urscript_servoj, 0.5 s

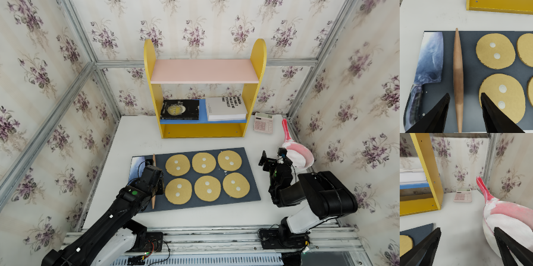R joints 4 91 9 72 19 3, 350 -325 117, 96 -24 -14, -24 -97 0, 90. L joints -25 48 27 -35 -17 -24, 222 252 95, 62 4 -79, 7 -100 1, 52. Camera -149 57 874, 65 -2 -76, -2 -100 1
servoj([0.0624, 1.5946, 0.1609, 1.2643, 0.3258, 0.0503]) # right
rq_move(0) # right
servoj([-0.4450, 0.8305, 0.4774, -0.6192, -0.2900, -0.4242]) # left
rq_move(107) # left

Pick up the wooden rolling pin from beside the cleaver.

servoj([-0.5043, 0.8123, 0.5241, -0.8024, -0.3084, -0.5365]) # left
